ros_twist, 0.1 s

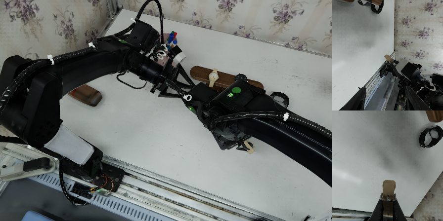R 206 -83 141, 36 -31 -88, 59 -66 47, 13. L 266 87 188, 1 -92 -39, -2 -39 92, 58. Camera -100 14 714, 47 17 -87, 33 -94 -1

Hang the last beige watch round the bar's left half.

right_twist: {linear: {x: -0.004, y: 0.019, z: 0.022}, angular: {x: -0.17, y: -0.23, z: 0.54}}
right_gripper: {position: 0.009}
left_twist: {linear: {x: -0.002, y: -0.049, z: -0.007}, angular: {x: -0.48, y: 0.07, z: -0.08}}
left_gripper: {position: 0.059}
